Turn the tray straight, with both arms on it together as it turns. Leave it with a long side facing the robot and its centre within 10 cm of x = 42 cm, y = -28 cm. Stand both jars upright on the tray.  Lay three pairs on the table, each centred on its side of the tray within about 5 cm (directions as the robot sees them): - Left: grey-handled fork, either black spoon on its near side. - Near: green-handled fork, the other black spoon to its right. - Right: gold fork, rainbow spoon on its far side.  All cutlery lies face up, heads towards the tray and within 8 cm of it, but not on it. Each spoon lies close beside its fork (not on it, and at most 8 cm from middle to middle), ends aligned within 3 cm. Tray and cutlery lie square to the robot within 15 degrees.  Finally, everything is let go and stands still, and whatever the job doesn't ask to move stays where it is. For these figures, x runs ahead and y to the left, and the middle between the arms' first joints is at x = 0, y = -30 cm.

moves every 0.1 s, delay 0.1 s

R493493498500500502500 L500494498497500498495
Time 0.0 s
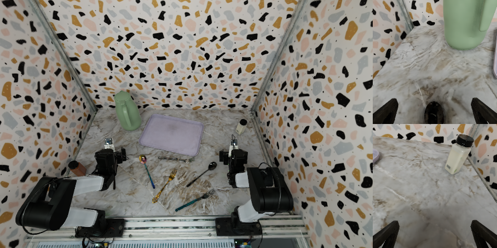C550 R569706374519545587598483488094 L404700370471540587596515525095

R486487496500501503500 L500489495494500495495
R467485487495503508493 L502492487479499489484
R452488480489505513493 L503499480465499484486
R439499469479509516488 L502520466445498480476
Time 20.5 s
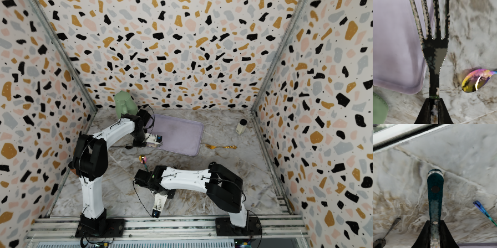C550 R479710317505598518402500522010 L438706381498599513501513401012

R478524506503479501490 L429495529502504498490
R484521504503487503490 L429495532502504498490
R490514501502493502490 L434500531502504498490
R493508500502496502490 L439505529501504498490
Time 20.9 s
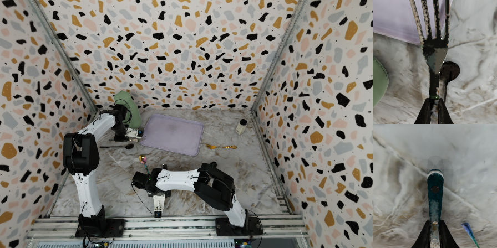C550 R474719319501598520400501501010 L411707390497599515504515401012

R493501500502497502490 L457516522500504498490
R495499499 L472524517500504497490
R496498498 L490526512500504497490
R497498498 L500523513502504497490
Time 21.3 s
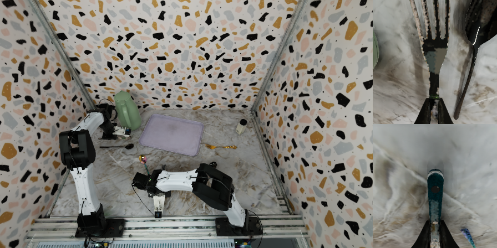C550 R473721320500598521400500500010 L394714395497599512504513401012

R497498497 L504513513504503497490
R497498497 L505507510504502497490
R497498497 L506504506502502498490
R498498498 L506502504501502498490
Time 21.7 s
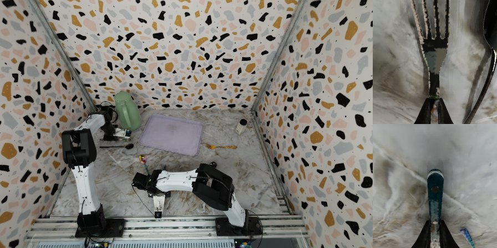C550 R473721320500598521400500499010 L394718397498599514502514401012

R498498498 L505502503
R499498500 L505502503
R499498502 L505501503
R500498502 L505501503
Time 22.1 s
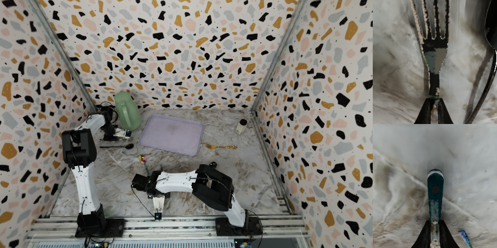C550 R473721319499598521400500498010 L394719397498599514502514401012

R500498502 L504500503
R499498502 L504498503
R499498502 L503498503
R499498501 L502498503
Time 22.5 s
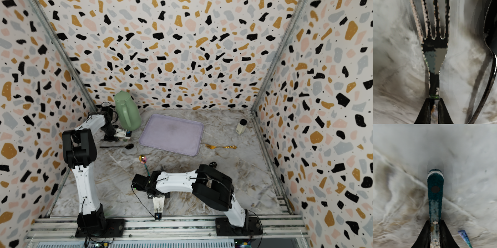C550 R473721319499598521400500498010 L394719397499599514502514401012

R499498501 L501498502
R499498500 L501498501
hold
hold
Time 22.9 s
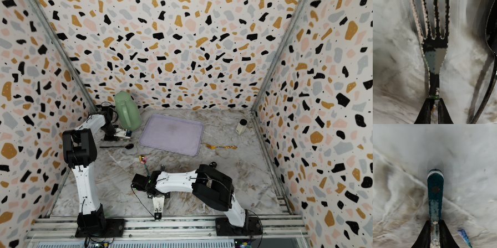C550 R472721319499598522400500498010 L394719398500599514501514401012

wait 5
R498484501500501502518 L499482502503500500517
R497469502501501504518 L499465504505500500517
R496456502501503505515 L498450501506497500516
R498449502501506506500 L497438497506494500500
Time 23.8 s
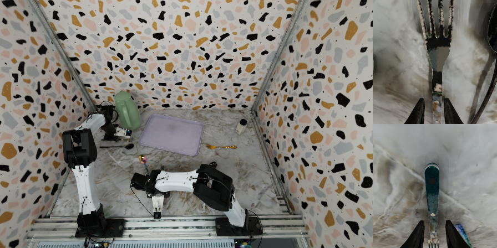C550 R471717319498598522400499498027 L395717399500599516501516401027

R498458505499519507500 L492438481506483499506
R499472508497531507500 L487445469506472498506
R498494512495546508500 L480459451507457496511
R496509515493556509500 L472470442508446494508
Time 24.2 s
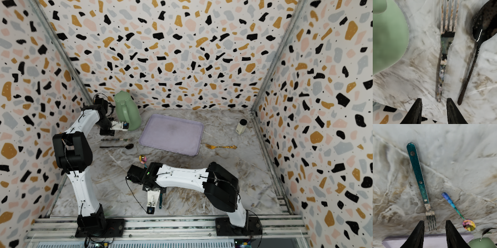C550 R468703322493597524402489514027 L395700395498597523514524404035

R493517516492563510506 L465478440511438493512
R490517517492566512506 L462478447515435493508
R487510516493568515505 L464478450518434492512
R484504516493569517500 L465478450519434491508
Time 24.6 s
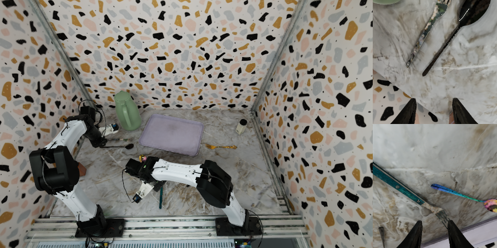C550 R465706328497597523426482565033 L388693375491596527563526427050

R484504516493570518500 L465478449521434489512
R484507517492570518500 L465479449522434488508
R485509516491570517500 L466481448522435487512
R484509516490570517500 L467484448522437485508
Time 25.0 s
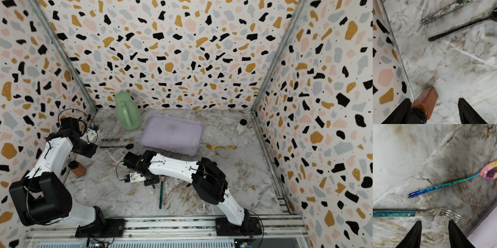C550 R461705334495597523484477596034 L380686358482592536595526483064

R483508516490570518506 L469489451521442485511
R483507517490570518506 L472493454519447485507
R484507515490566516505 L481496468515459487506
R485507515491562515500 L487498478512470490500
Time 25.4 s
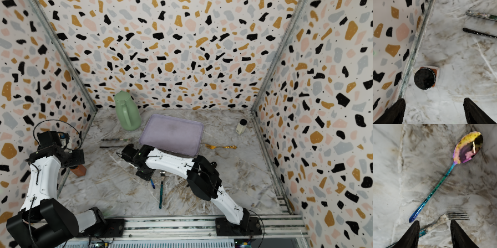C550 R455705341493597521549485586040 L370682342472587540591511540076

R489508510492549512500 L494502489507482493500
R493509506493538509500 L497504492504489496500
R496509503495524505500 L498503495502493498500
R496508502496515503500 L497503495502495499500
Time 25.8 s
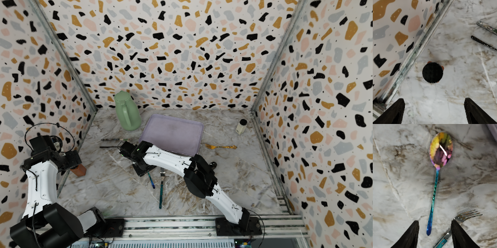C550 R452705344492598520583496556041 L369681340471587541583502555078

R497508501497509502500 L497502495501495500500
R497508501498506502500 L497502495501495500500
R497508501498504502500 L497501497501496501500
R497508501498503501500 L496500498
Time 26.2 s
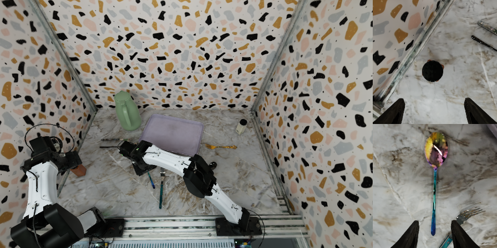C550 R452705344492598519587498549041 L369682339472587541582500557078

R497508501 L496499500
R497507502 L497499501
R497502501 L498499501
R497498502
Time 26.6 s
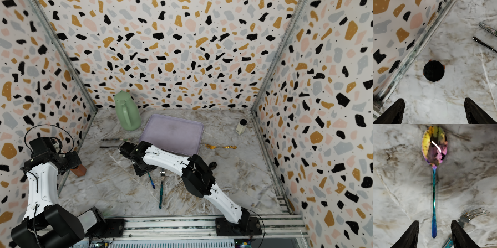C550 R452708344493598517588498547041 L368682339471586541581499559078

R497497502
R498497501
R499497501
R499497500
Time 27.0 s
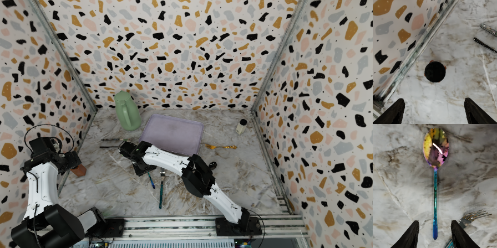C550 R451707345492598517588499547041 L368682339470586541580500559078

R500497500
R500498500
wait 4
R499511502 L495514507
R498522505 L490528514
R498535507500501501500 L485541520
R500546508 L482544525500501499500
R501543506 L483531524
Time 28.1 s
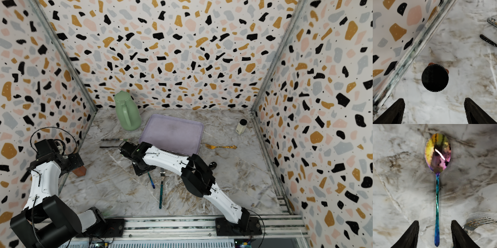C550 R450711346490598519589501546041 L366692341472588538580500559078

R499536504 L485518522504501502500
R499524501 L490506515505501503500
R500516500 L493501510504501502500
R502514498 L497501506
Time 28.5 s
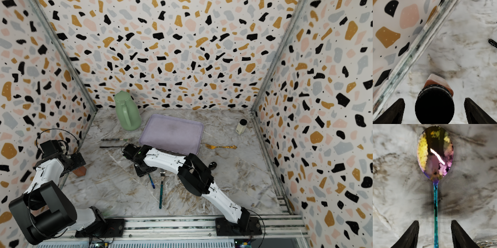C550 R450718348489598519589501545041 L363698346471587539580500559078

R504515497498499497500 L498502504
R505515497498499497500 L499503502
R505515497498499497500 L499504501
R505514497498499497500 L500504500499501499460
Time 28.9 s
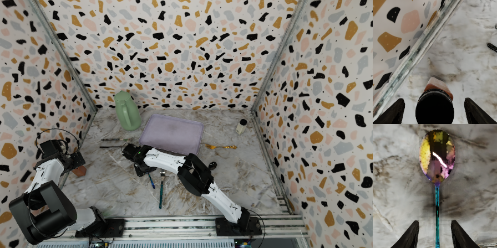C550 R449718348489597519589502545041 L362698347470586541580500559078

R504510498499499497500 L500503500499500499460
R502505499499499498460 L501501500499500500460
R501502500500500499460 L500501500500500500460
R500501499499500500480 L500501500500500500460
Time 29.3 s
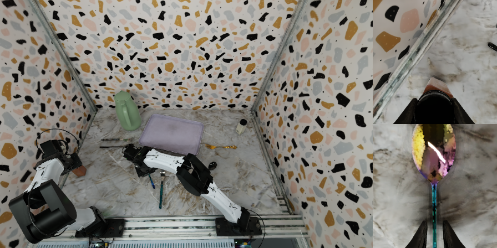C550 R450721348491598518589500546012 L362698347470586541581500559044

R500501498 L501501500500500500460
R500502498
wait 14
R498483500501500502496 L500487499501500500490
R497464501502500504496 L500474499502500501490
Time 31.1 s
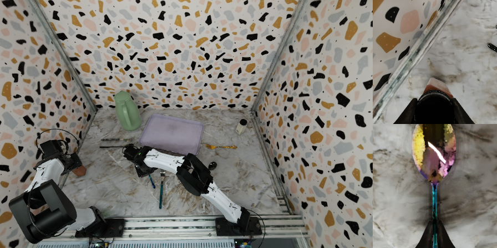C550 R450721348491598518589500546004 L362698347470586541581500559044

R501448503502499504496 L503457500
R506433505503498503496 L505441504502502502490
R524430516505492504496 L515435519504506503490
R542431526507488504496 L528438529504509503490
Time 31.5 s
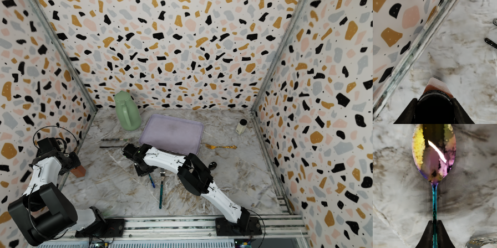C550 R451716348491598515588501548004 L364692346472588538581500558043

R565445536508482502496 L549462539501514501490
R574460544509477502496 L560481544497515499490
R576475545510472501496 L564491549497516499490
R573481545511469501496 L564489551499515499490
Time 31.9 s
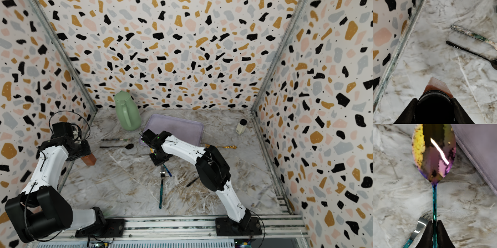C550 R474706358490599514581499558004 L382684358481590540591500541043

R568480546512467501496 L562481554503515500490
R566476546512465502496 L563476557506515501490
R567481546511465501496 L564476559507515501490
R570489544509464500496 L566478558506516500490
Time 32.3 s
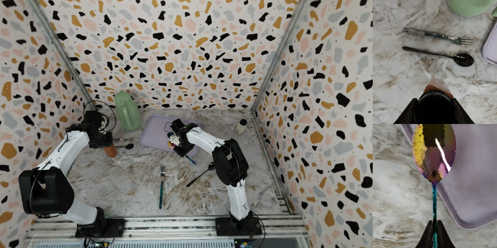C550 R501708371489599513564497576004 L405685372492592539598500519043

R572489541509464500496 L566479558507517500490
R572487540509464500496 L567479558507517499490
R571488540508464499496 L569479557508518499490
R570488542508463499496 L571479557508519498490
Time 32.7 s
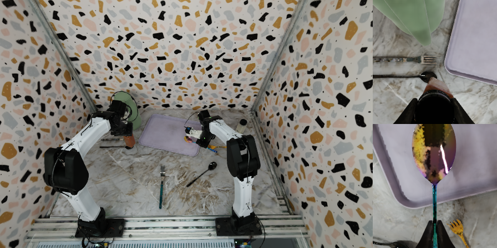C550 R528708385485598514542494590004 L427685389500592540600500500043

R567492539507464499496 L573479556508521498490
R565496533506466499496 L574479554508522498490
R548508522505471499496 L569489549508521499490
R532518514503476499496 L563499542508520499490
